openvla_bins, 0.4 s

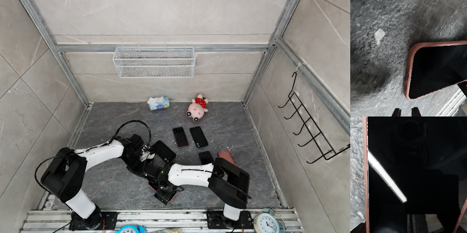R -35 372 819, -3 62 78, 55 -64 54, 76. L -152 302 845, 42 77 48, 72 3 -69, 12. Camera 888, 0 -64 -77

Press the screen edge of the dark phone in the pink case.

152 124 131 128 128 128 197 150 125 131 128 127 128 31
